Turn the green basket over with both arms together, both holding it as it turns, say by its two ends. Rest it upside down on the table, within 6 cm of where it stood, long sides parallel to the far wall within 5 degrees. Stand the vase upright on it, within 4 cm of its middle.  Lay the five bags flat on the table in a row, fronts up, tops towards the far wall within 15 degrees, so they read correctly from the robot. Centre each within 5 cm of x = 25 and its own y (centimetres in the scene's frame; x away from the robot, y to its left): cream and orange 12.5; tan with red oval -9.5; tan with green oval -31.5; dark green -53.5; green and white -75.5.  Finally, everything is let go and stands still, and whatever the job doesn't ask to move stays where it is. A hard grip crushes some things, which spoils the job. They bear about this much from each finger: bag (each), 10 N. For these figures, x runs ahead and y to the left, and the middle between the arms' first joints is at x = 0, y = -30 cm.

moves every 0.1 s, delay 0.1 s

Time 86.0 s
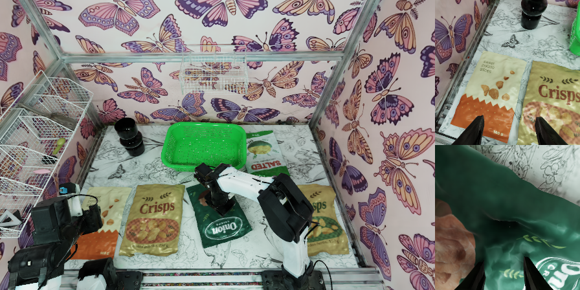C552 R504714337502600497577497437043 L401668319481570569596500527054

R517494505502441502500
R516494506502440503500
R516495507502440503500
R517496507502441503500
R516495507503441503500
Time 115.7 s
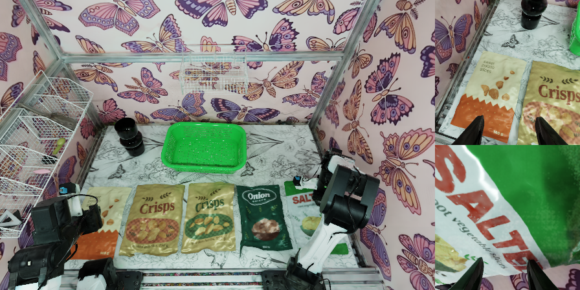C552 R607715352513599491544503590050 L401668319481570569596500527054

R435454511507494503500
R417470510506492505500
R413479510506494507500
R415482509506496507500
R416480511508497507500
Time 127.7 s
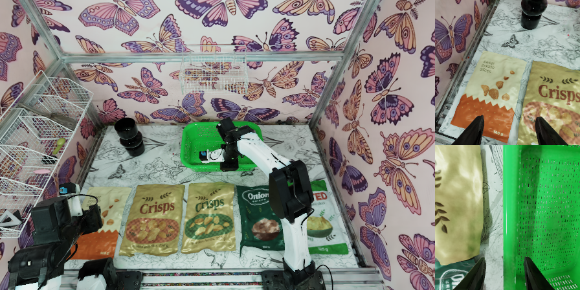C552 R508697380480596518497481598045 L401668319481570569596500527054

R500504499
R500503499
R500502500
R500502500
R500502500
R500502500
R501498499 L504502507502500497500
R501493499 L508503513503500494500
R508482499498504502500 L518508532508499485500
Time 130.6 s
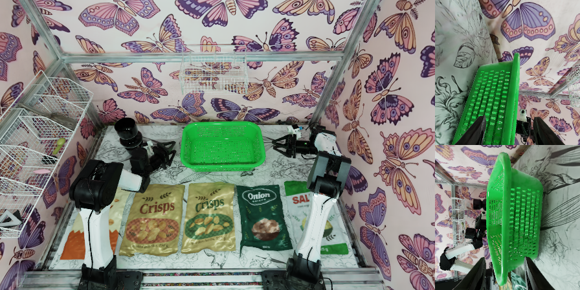C552 R563702408409522534522597494045 L454699408558515580508401513050

R490485532500507514500 L504497505503501498500
R488472530508504507500 L502496503
R486468524510501503500 L502497503
R488466517511499501500 L502498502
R493466512510499500500 L502499502
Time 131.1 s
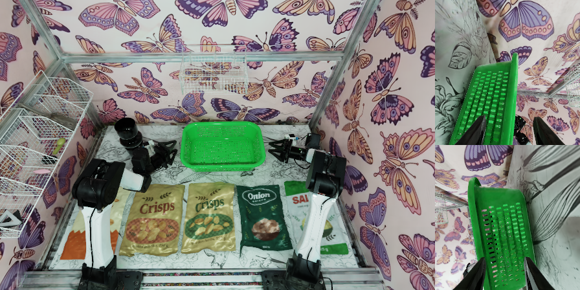C552 R561708414410514541509598485045 L454699409559514580507401512050

R496471506508499500500 L502500501
R496473504507498499500 L502500501
R495474503507498499500
R495474503507498499500
R496475503507498499500
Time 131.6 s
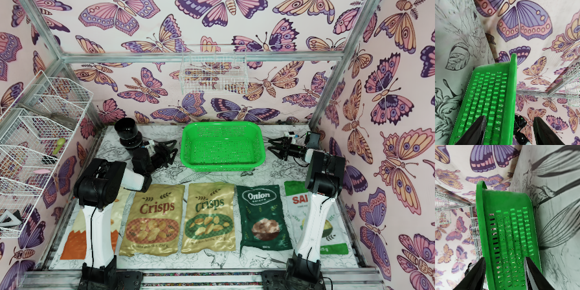C552 R561705416410513541508599487045 L455698410559512580506401511050

R496481502506499499500
R497491502503499499500
hold
R500505500
R501505500
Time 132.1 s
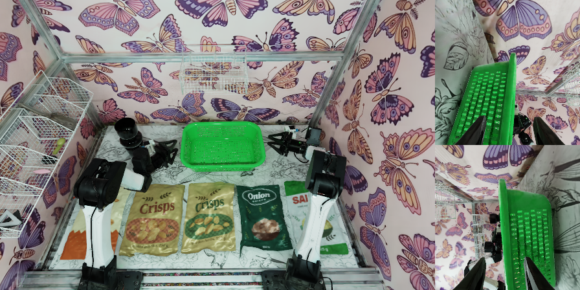C552 R560698417409511540509599494045 L455698410559512580506401510050

R501505500
R501505500
R501505500
R501505500
R501505500
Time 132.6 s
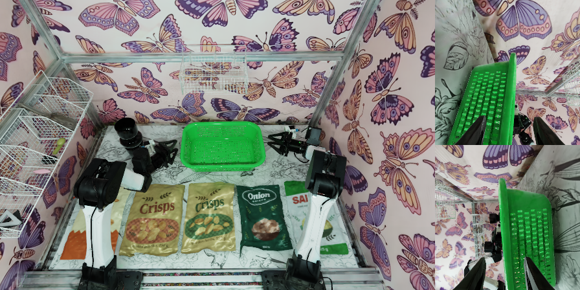C552 R560698417409511540509599494045 L455698410559512580506401510050

R501505501
R501505501
R501505500
R501505500
R500505500
R500505500
R500504500
R500503500
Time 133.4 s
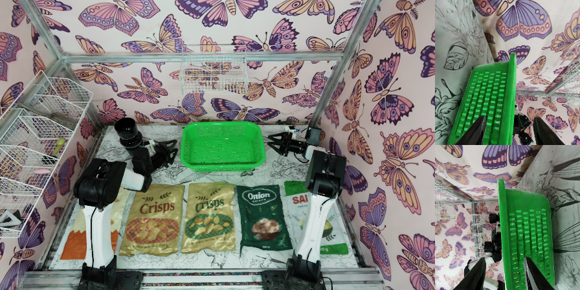C552 R560699417409511540509599494045 L455698410559512580506401510050

hold
hold
hold
R495502504 L502501503
R490502507 L504501507
R483504511 L508503511
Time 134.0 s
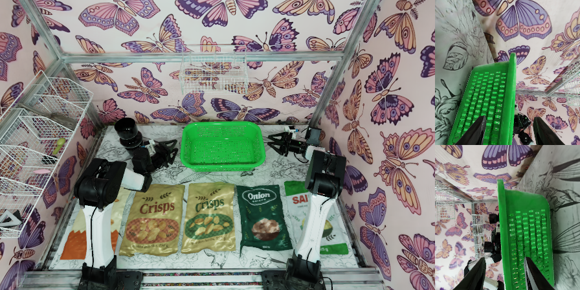C552 R560699417409511540509599494045 L455698410559512580506401510050

R479504513 L509504513
R479504513 L508505513
R487502510 L504505509
R493498509 L502505508498498501500
R497496508 L501505508498498501500
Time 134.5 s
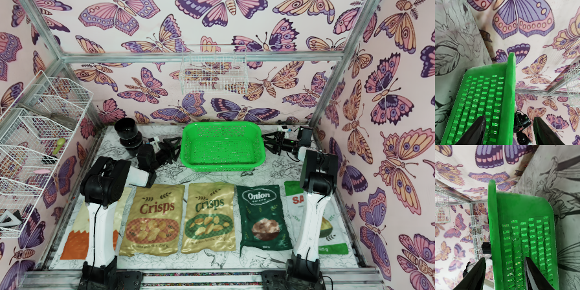C552 R553702420409511539509599492045 L459698414561511578506401509050

R496495508 L502505509
R495496507 L503505509
R494496507 L502505507
R495496506 L502505507
R496496505 L502505507
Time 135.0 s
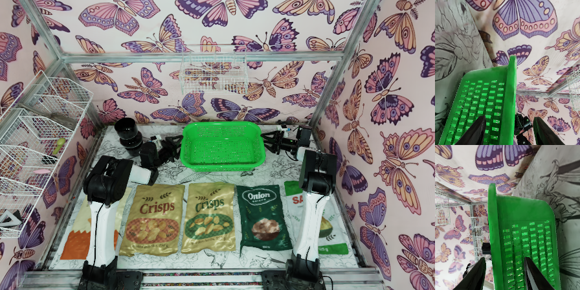C552 R552702422409511540509599492045 L461699417561511578506401509050

R498496504 L501504506
R498496504 L499503503
R498497503502500500495 L498503502499498500495
R498497503502500500495 L497503502499498500495
R498497503502500500490 L497502501499498500490
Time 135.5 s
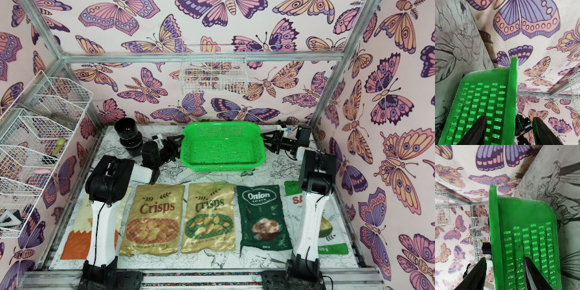C552 R551701422409511540509599492042 L462700418561512579507401510047

R498498502501500500490 L498501501499498500490
R499498501500500500490 L498501501499499500490
R500499501500500500490 L499501501499499500490
R501500500500501500490 L499500500500499500490
R501500500500501500490 L499499500500500500490
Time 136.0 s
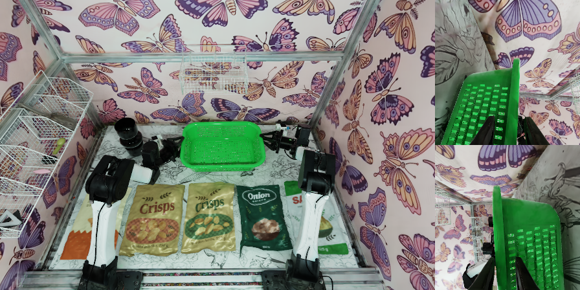C552 R551701423409511540509599494024 L462700419560513579507401511028

R500501499500500500490 L500499500500500500490
R500502498499500500491 L500499500500500500490
R500502498499500500493 L500499500500500500491
R500502498498500500494 L500499500500500500493
R500503498498500500495 L500500500500500500494
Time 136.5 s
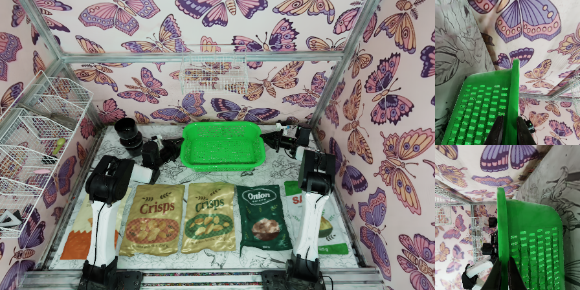C552 R551700424409510541509599495009 L462700419559512580506401510011

R500503497498500500495 L500502499499500500495
R500504497497500500495 L500504499498500500495
R500504497498500500505 L500505499497500500495
R499504497 L500505499497500500495
R499504497 L500505499497500500505
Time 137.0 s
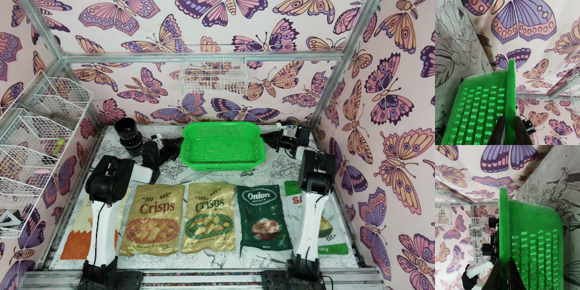C552 R551700424409510541509599495008 L462699419559511580507401508008

R500504497 L500505499
R500504497 L500505499
R499504497 L500505499
R499504497 L500504499
R500504497 L500505499
R500504497 L500504499
R500504497 L500503499
R499504497 L500503499
R500504497 L500503499
R500504497 L500502499
R500504497 L500502499
R500504497 L500502499
R499504497 L500502499
R499504497 L500502499
R500504497 L500502499
R500505497 L500502499
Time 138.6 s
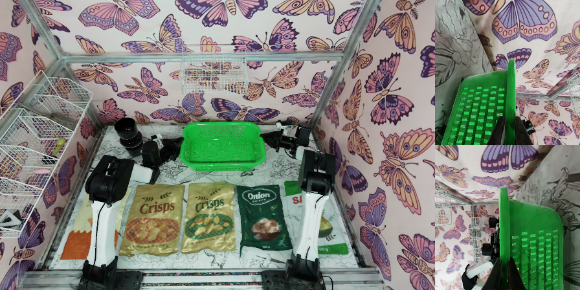C552 R551700424409510541509599495008 L462699419559511580507401509008

R499505497 L500502499
R500505497 L500502499
R500505497 L500502499
R499505497 L500502499
R499505497 L500502499
R500505497 L500502499
R500505497 L500502499
R499505497 L500502499
R500505497 L500502499
R499497497 L500495499
R500490497 L500487499
R500484497 L500482500500502500500
R500479497 L500477500502503500500
R500474498501499500500 L500473501504505499500
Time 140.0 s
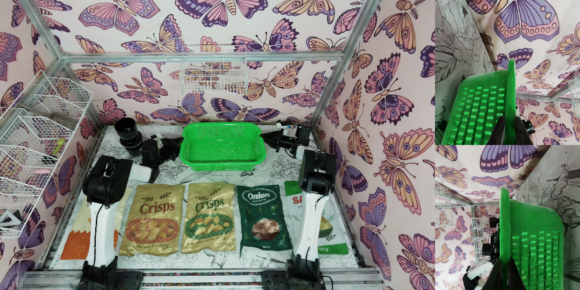C552 R551699423409511541508599492008 L461698419559515580507401513008

R500469498503498500500 L502469501506507499500
R500463496509497498500 L504464499510510501500
R500457495514496497500 L505457498514513503500
R500451492523495494500 L505451495520517507500
R501445490531494492500 L507444492526520511500
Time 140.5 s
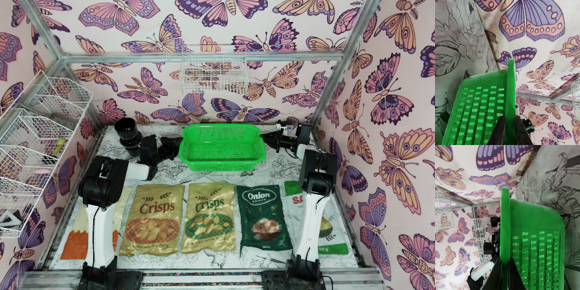C552 R550698421409513539508599485008 L461697417561521576508402520008

R501439487540493489500 L508439490533524514500
R501434486547491488500 L509434489539526516500
R501433485553491486500 L510434487544528518500
R502434483557490485500 L510437484547529520505
R502438481560490484505 L511441481551530521500
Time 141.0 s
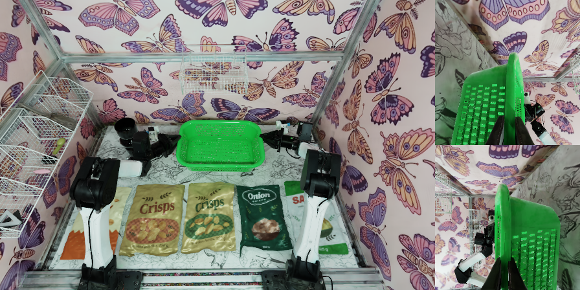C552 R549692416408513537515599504010 L460690415572518567523403501010

R502440480563490483500 L510445479554530522500
R501445478565490482500 L508447479558529522505
R499449478567490482500 L506448479561528522500
R497453478569491480505 L504451481564525522500
R496458479569491480500 L501452483567523521500
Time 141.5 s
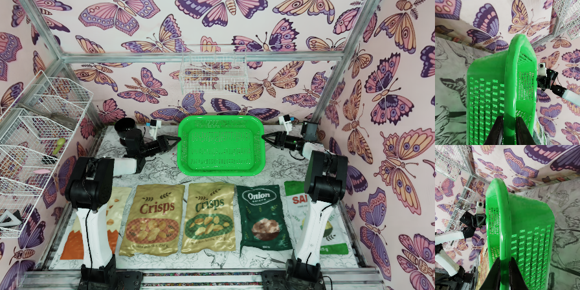C552 R550685409407511536528583548011 L461686407587513547536418456012

R495463481571492478500 L498455486570520520500
R493467484572493476500 L496458489572518520500
R492476486572495474500 L495467492573515521500
R491482490571496472500 L494473495573513521500
R490480495570497470500 L493472499573510522500
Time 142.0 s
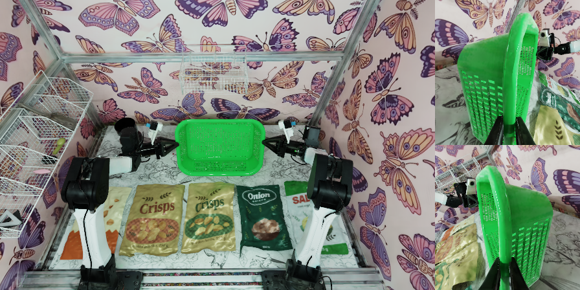C552 R548683400407509534536530589012 L459685399595511529531468411011

R489478499570499468500 L492470502573508523500
R489483505568501465500 L490475508574504525500
R488486508564502465500 L490478511570503526500
R488491512559503464500 L489482515567500527500
R488494512555503464500 L489485518565499528500
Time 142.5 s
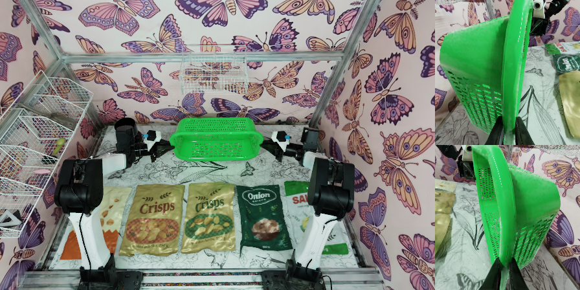C552 R545682398409514539533467589011 L456684397595516528523525406010

R488496514551502465500 L490489519561499530500
R488497515548501466500 L491490520559500530500
R488501516544500468500 L491492521555501530500
R487504517540500469500 L492494522552501529505
R488507518536500471500 L493496523548502528500
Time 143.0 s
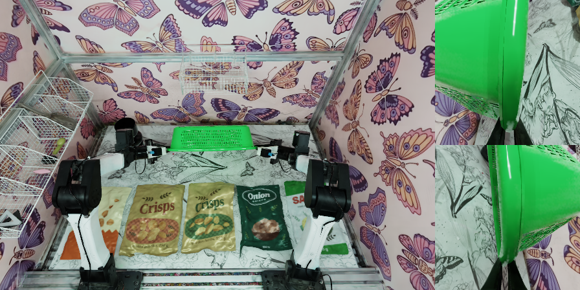C552 R542690401418529550512423563009 L450694400585533540507569428008

R489511519532500473505 L495498525545502527500
R490515520528499475500 L496498527541502526505
R491519521526499476500 L498502528537501525500
R492515521524499479500 L499506527532500522500
R492509520523499482505 L498512526527499521500
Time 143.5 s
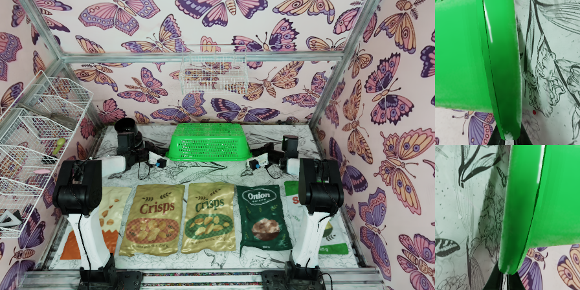C552 R538702404428540557486412545007 L446701403574544552484586451007

R492508516517501486500 L498515523521497517500
R491508513513502489500 L497515521516496514500
R492507510509502492500 L498512518513495511505
R492508507506502493500 L499511516510495509500
R492510505504502495500 L500512514508495508500
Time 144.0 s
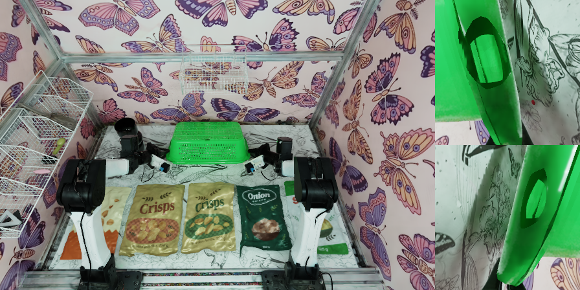C552 R537707408435542563475409534008 L445707406566547559472588461009

R492513503502502496500 L500512514507495506500
R492518501501501497500 L499516513506495505500
R492523499 L499520512505496504500
R492522497 L499517511505496504500
R491520495 L500514510503496503500
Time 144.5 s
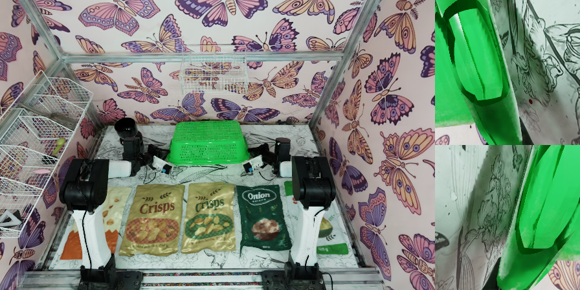C552 R538708411438540567473408530008 L445710407563547562470588464009

R492518493496499499500 L500512508502496503500
R492517493496499499500 L500512508502496503500
R492517493495499499500 L500512508501497503500
R491517493495499499500 L499511508501497502500
R491516492495499499500 L499510507501497502500
